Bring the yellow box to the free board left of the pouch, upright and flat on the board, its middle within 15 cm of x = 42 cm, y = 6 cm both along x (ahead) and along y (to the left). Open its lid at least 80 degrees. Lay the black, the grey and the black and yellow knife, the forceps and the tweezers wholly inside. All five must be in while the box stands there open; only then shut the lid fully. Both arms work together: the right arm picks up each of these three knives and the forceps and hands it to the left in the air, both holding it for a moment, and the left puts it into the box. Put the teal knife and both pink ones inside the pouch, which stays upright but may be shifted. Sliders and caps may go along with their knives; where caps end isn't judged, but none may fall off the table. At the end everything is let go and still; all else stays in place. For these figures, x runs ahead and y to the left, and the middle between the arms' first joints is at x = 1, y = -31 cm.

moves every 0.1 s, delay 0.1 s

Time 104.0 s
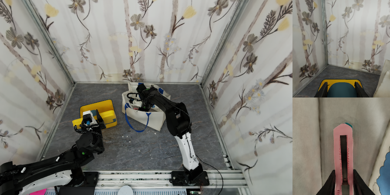C551 R500713381486598510540496592036 L433654345467494594594499533048

R508511495495502497500 L499504500
R505510495496501498500 L499504500
R503505496 L499504499
L499504499
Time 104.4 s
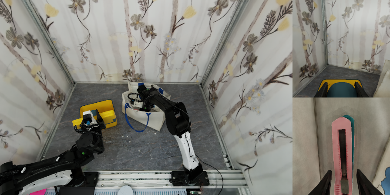C551 R502716381488599507541498591044 L433654345467494594594499533048

L499504500
L499504500
L499504500
L499504500
L499504500
L499504500
L499504500
L499504500
L499504500
L499504500
L499504500
L499504500
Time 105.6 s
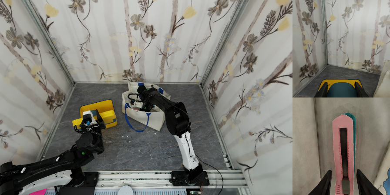C551 R502716380488599506541499591044 L433654345467494594594499533048

R500498501 L499504500
R501488499500500500500 L500512504493500502490
R502478497499501499500 L500521507487502504490
R501465499502502502500 L499522511483502502490
R498453505507504505500 L498524512481503501490
R498448506510506508500 L498526515476504499490
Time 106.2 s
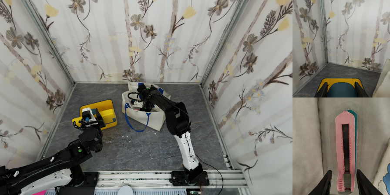C551 R503713379489599505542500591044 L432654348467500594594499533048

R499444507512507509500 L498528516472505497490
R501441507513508511500 L497530522466506494490
R504443506513509511500 L497532524461507492490
R502437508516510512500 L495535527457507489490
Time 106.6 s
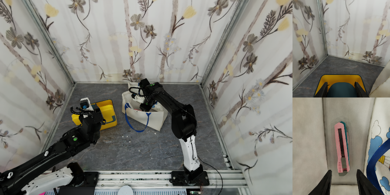C551 R503697380482597515548495588044 L430653355468520592594499533048

R499429512520511513500 L495536527455507488490
R505422508522515516500 L494539526454507487490
R514418503522518518500 L495541523455506486490
R535425490519523520500 L495546519455506486490
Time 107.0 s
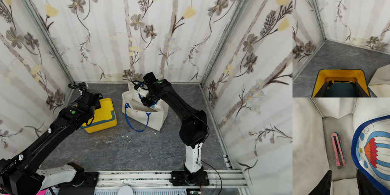C551 R504677380472590532558489581044 L425658370473556578594499534048

R551431483516527522500 L495547515456505486490
R561441474513527521500 L495549511456504486490
R561445471513525520500 L496550507456503485490
R555450473511518517500 L497550502458503486490
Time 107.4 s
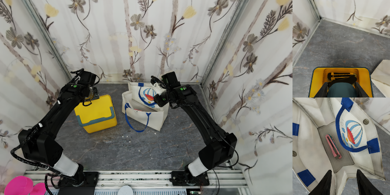C551 R523658370468579552579492561044 L420668382482583552594499534048

R552453475510511515500 L497548499460502486490
R543461486509508511500 L499541497466503488490
R536471493507506507500 L502533499472503489490
R517483499505502503500 L506527493478504490490
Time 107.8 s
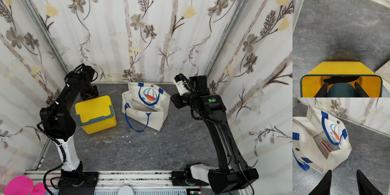C551 R543643363468568566590499544044 L416683388493598519593500538048

R504488502504499501500 L507524488481505491490
R498488503505497500500 L507524481483505491490
R498487504505497500500 L505523480484505492490
R498487505505498500500 L504520485487504494490
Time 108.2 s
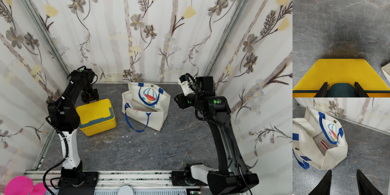C551 R545643362468568566590502543044 L415692385500600499592500538048

R499487505505499500500 L504519490488504495490
R499489505505499499500 L505512495493504496490
R500493505504499499500 L505505499496505497490
R500495505 L505501502499505498523
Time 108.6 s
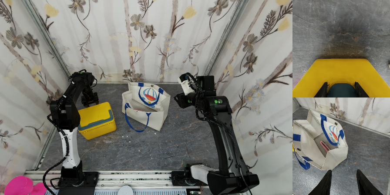C551 R545641362467567567590501544044 L415697381505599488592500539048

R500496504 L504501502499505499523
R500497503 L504501502499505499520
R500499503 L504499503500504499500
L504497503501504499500
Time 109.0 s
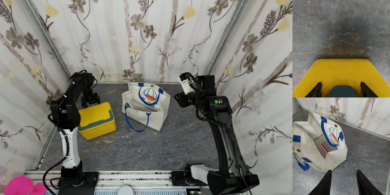C551 R545639363467565568590499545044 L415699380505599486593501538070

L503497503501503499500
L499494512507501501500
L495491521511500504500
L492485525516500506500
